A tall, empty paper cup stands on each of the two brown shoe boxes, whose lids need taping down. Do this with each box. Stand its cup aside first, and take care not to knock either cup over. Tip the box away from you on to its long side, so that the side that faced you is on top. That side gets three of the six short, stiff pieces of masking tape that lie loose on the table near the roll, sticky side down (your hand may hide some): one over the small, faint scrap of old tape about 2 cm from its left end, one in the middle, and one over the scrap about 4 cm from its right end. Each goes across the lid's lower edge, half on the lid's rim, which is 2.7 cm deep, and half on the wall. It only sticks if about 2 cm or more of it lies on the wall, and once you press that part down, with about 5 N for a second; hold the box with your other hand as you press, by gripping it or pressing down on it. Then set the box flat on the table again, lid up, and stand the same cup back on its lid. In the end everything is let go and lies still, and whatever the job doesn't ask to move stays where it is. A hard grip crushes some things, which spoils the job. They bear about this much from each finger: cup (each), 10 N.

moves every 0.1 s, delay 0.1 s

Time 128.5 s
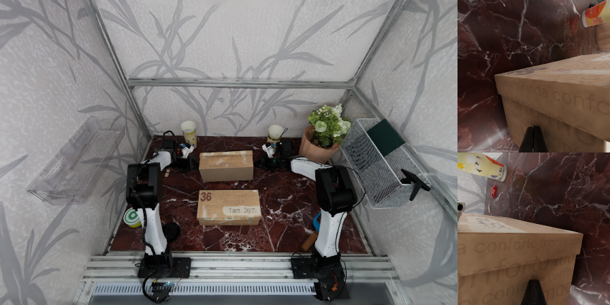C549 R534696402423555533561578513000 L465701400573563527568428485000

R471500484508487506500 L530487491505512485500
R472502484507487505500 L529490489504512485500
R473499484506487506500 L528492489502511486500
R473495485507487506500 L526495488501511488500
R473492486507488506500 L524497487500510489500
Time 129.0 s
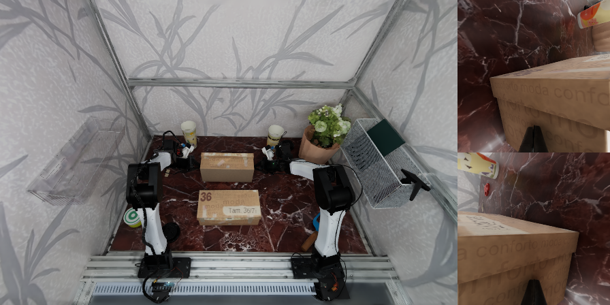C549 R535701401424557533563577513000 L466701401575560528566427481000

R474494486506488506500 L523500487499509490500
R475497486505489506500 L523502487499509490500
R475498485505489506500 L523503487498509491500
R475497485505489505500 L523502486498509491500
R475497485504489505500 L523502486498509492500
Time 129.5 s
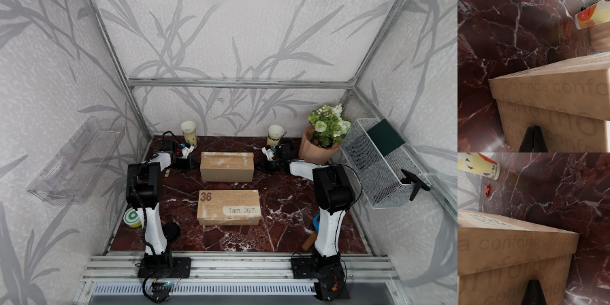C549 R535701402424556534563577514000 L466701401576558529564426480000

R476497484503489505500 L523502486498509492500
R476497484503489505500 L523502486497509492500
R476497484503489505500 L523502486497509492500
R475497484503488505500 L523502486497509492500
R476497484503489505500 L523502486497509492500
R476497484503489505500 L523502486497509493500
R484498490503492503500 L515501491498506495514
R493498496502495501500 L507500496498504497507
R505500498502496500500 L496501497498503498505
R516502500502498499500 L487499499499502499500
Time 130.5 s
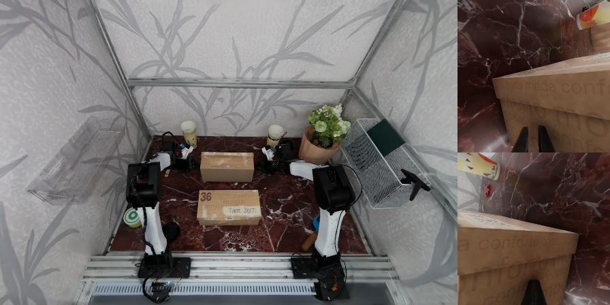C549 R535701402424556534563577515000 L465702401576559528564426481007

R522502499 L480497500
R526501499 L476496500
R519500498 L481495499
R510500496501497499500 L490494498501503498500
R503499495501497500500 L499494498501503498500
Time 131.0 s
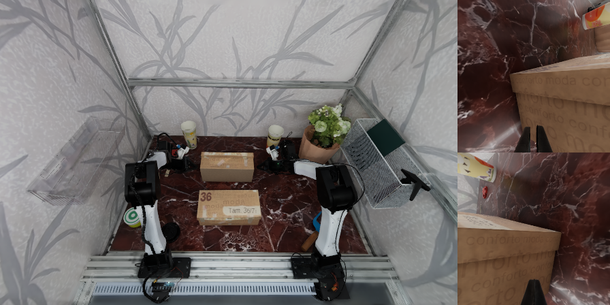C549 R541702402425556534563576514000 L459703401575560528565426483006

R501498495502497500500 L501493499501503498500
R501497497502497500500 L501493499502503497500
R501497497502497500500 L500493500502503497500
R501498497 L488497499503499504500
R501497498 L474502498504495512500
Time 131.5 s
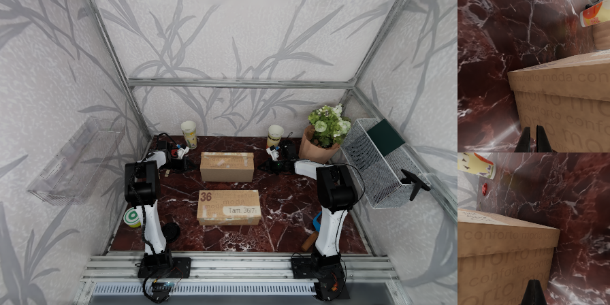C549 R541702401424556533563576515000 L459703401576559526564426481006

R500497499 L464506497504491519509
R500497500 L457506495506489524509
R501497500 L455502498508489526506
R501497500 L454499501510489527500
R501497501 L452501502509489528510
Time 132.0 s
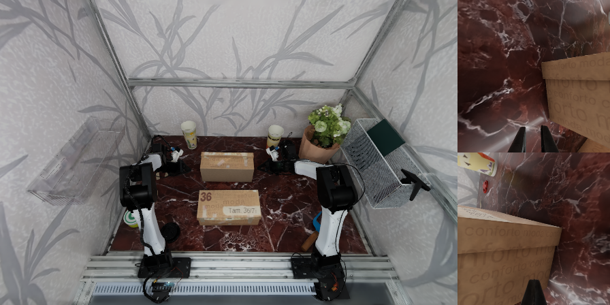C549 R541702401423556532563576517000 L448707398562571534578439485014

R501497501 L451503501509488529510
R501497501 L451503500509488529506
R501498501 L449501501509487529500
R501497501 L451498503509488528510
R500497501 L454496504509489525510
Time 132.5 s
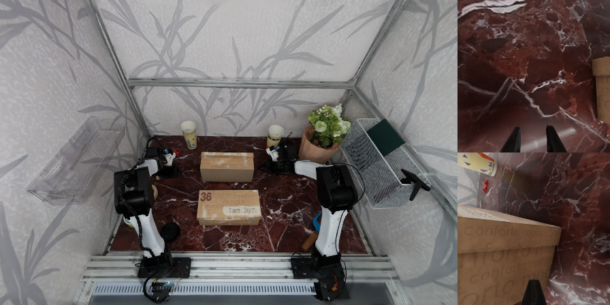C549 R541702401423556532563576517000 L434711397535583543593465492026

R500498501 L459495503509490522505
R500498501 L469492503508492517500
R500498500 L473490504507493515500
R500498501 L476488505507494514500
L477489503507494513500
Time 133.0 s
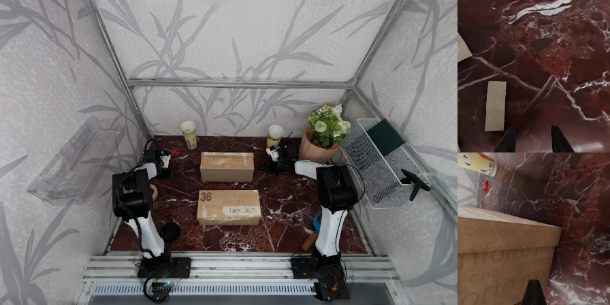C549 R541702401423556532563576517000 L424713397516586549598483497033

L478489501506494512500
L478489501506494511500
L478488502506494511500
L478488502507494511500
L481488502506494510500
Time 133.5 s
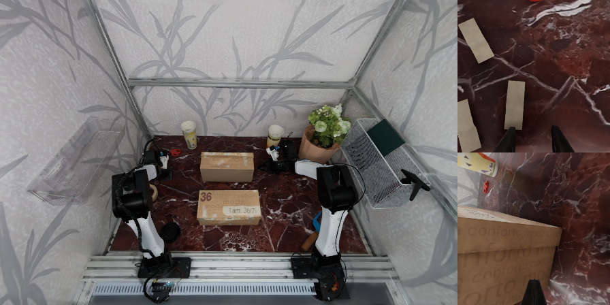C549 R541702401423556532563576517000 L420714397508586551600491500033

L485487502506495508500
L487486502505496507500
L489486502505496506500
L490487501505496505500
L490486501505497505500
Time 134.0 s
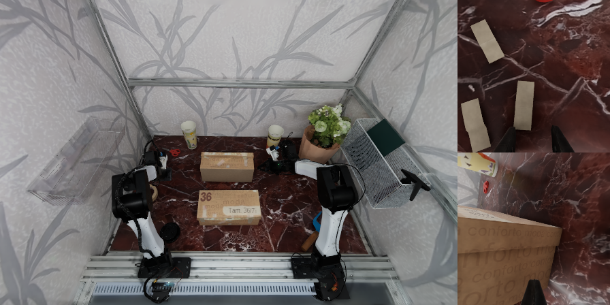C549 R541702401423556532563576517000 L418714397503585552600495501033

L492488502504497504500
L494492503503498503500
L497498501
L499502499
L500502499
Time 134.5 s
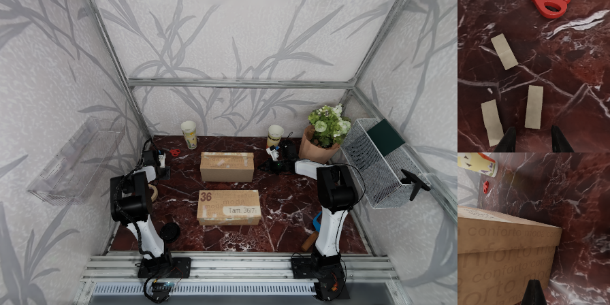C549 R541702401423556532563576517000 L416711398498583556600500504033

hold
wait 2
L500505504500505499500
L499508507500510499500
L500509509500511499500
L502513509499509499500
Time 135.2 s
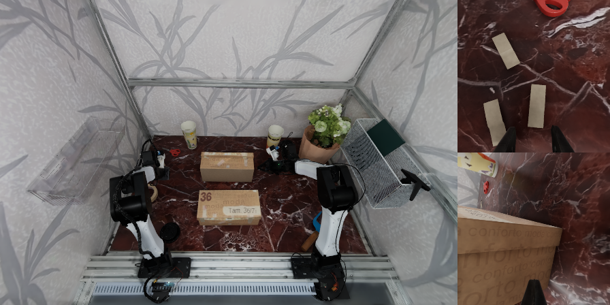C549 R541702401423556532563576517000 L414711397499583556600500501033

L505514508499507499500
L506514506500505498500
L505512506500504498500
L505513505500503498500
L505516503499503498500
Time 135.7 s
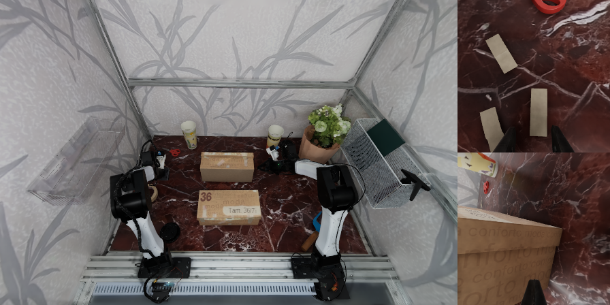C549 R541702401423556532563576517000 L414714399502583556600500496033

L505517502499502498500
L505515501499502498500
L505514500498502498500
L506513500498502498500
L506513499498502498500
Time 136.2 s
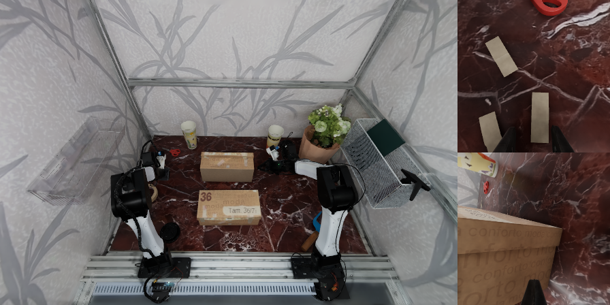C549 R541702401423556532563576517000 L414715400501582557600501496033

L506513499498502498500
L506511499498502498500
L505507499498502498500
L503502500
L502502499
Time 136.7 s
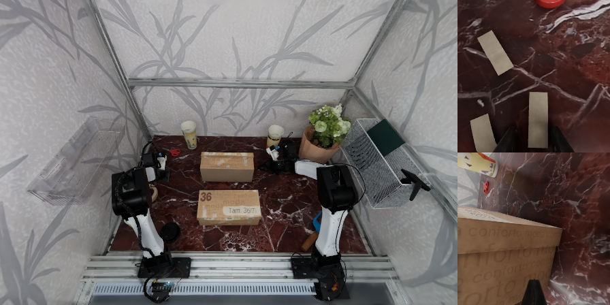C549 R541702401423556532563576517000 L415717400503582556600500495033

L502502499
L502502499
L501502499
L501502499
L500502498
L500502498
L500502498
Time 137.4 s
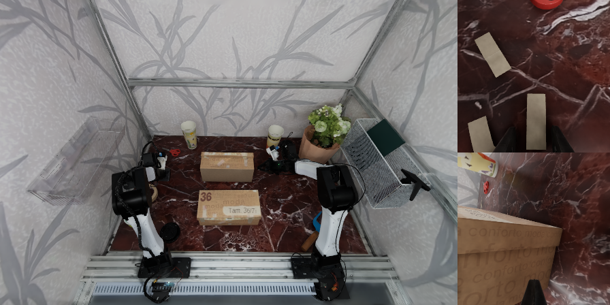C549 R541702401423556532563576517000 L415717400504582557600499494033

L501502498499500500479
L501502498499500500479
L500502497499500500488
L500502497
L500502497
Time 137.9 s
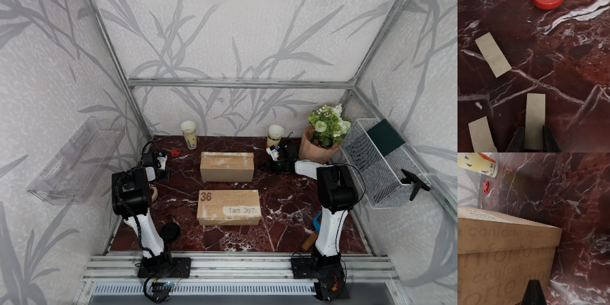C549 R541702401423556532563576517000 L415717400504582556600499494017

L501502498
L501486498499500500506
L501470498
L500471498
L499472500
L498474504505500502500
L497474508507500502500
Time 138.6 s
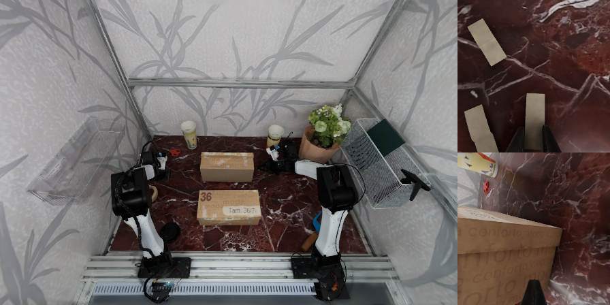C549 R541702401423556532563576517000 L416717397506586550600496494017

L496473510508500503500
L496473510508500503500
L513459511508499503500
L528449510507499502500
L543444508506499501500
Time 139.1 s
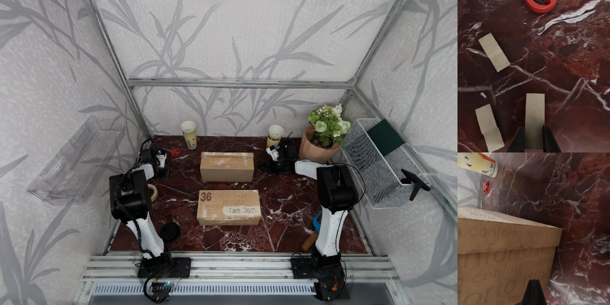C549 R541702401423556532563576517000 L417709398505584554600498493017

L547445505504497501500
L544452500501494500500
L541456498499493500500
L542463497499492500500
L544467497499492500500
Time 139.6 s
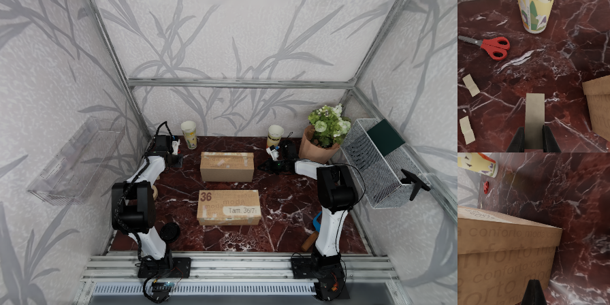C549 R541702401423556532563576517000 L439686402508579560599498489017

L542478497499492501500
L537485499499492501500
L531491500500491501500
L530496502500491501500
L533501504500492501500
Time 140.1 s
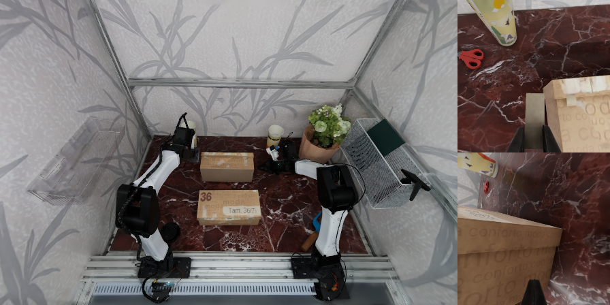C549 R541702401423556532563576517000 L459675401508579561599498489017

L536505505500492502500
L523511506500493502500
L522513506499492502500
L524511507500492502500
L533510509501492502500
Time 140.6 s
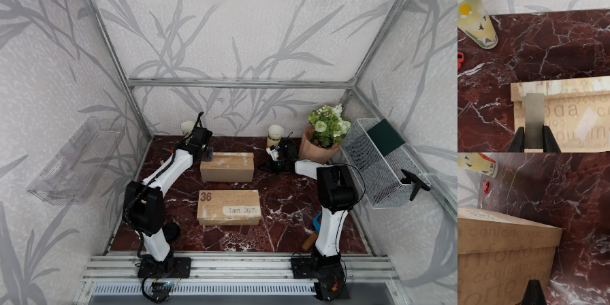C549 R541702401423556532563576517000 L474674400507578562600498491017

L527510507501494502500
L527510506501494502500
L526510507501493502500
L534509509501493503500
L528511507501494503500
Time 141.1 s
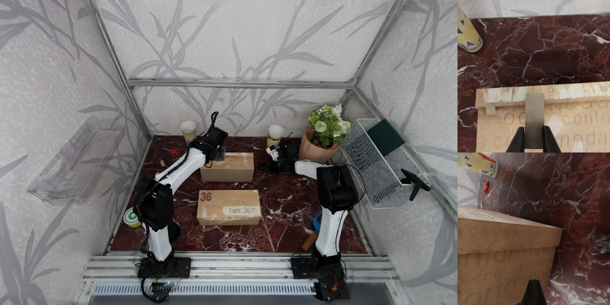C549 R541702401423556532563576517000 L488673401507577564600497492017

L527513506500494503500
L526513506500493503500
L533511508501493503500
L526513505501494503500
L527515503501494503500
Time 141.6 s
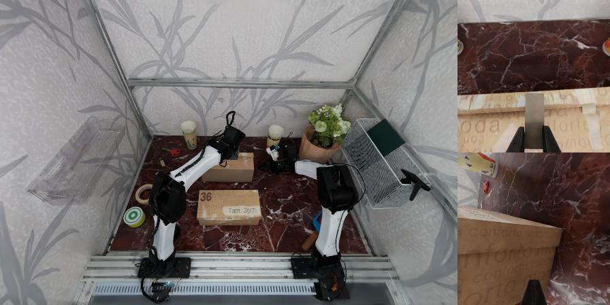C549 R541702401423556532563576517000 L504673402507576565600497492016

L527515505501493504500
L531513508501493503500
L526514506501494504500
L520518503500494504500
L513520504500494505500
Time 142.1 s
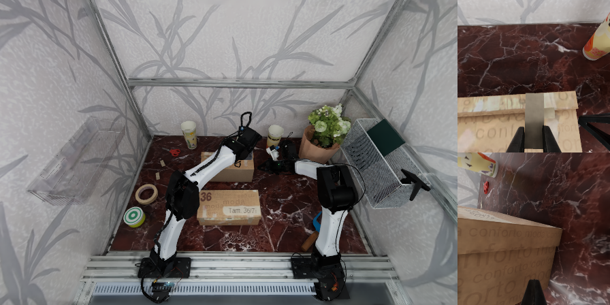C549 R541702401423556532563576517000 L518673402508574566600496493016

L511520505500494504500
L510521504500494504500
L508520504500495504500
L503521504500495504500
L499523504501495504500
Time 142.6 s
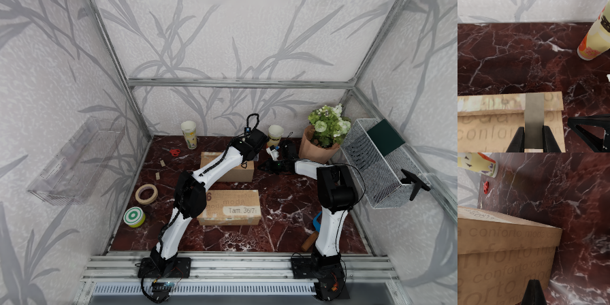C549 R541702401423556532563576517000 L523674402507575566600497494016

L497524504501495504500
L497527504501496504500
L498525504501496504500
L499520505501496503500
L499515505502496502500
